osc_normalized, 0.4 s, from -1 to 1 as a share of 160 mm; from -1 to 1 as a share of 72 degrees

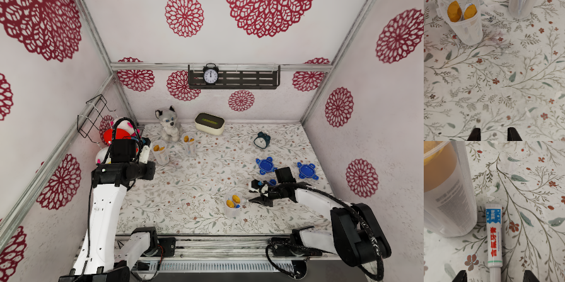R 201 -140 73, 12 76 -63, 99 -16 0, 40. L 240 301 261, 56 -8 -82, -15 -99 0, 21. Camera -130 53 879, 64 0 -77, 0 -100 0

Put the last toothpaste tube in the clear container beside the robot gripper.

[0.004, 0.117, -0.192, 0.005, 0.001, 0.011, 0.11, 0.000, 0.000, 0.000, 0.000, 0.000, 0.000, 0.57]
